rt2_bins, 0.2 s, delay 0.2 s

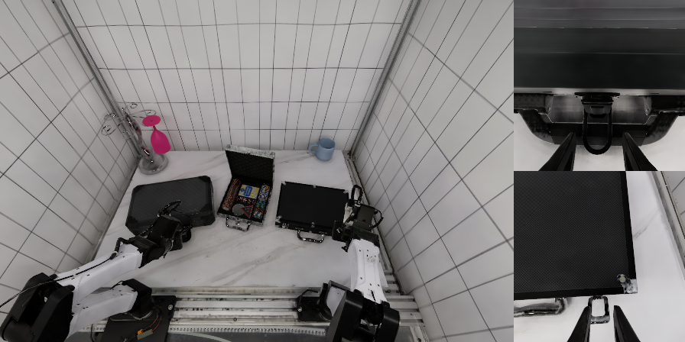R 240 -390 94, 52 -12 -84, -23 -97 0, 22. L 231 261 41, 55 12 -83, 21 -98 0, 44. Camera -149 -82 881, 66 2 -76, 1 -100 -1

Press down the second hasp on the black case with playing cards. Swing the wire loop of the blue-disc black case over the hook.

0 123 130 120 128 128 128 197 128 128 128 128 128 128 135
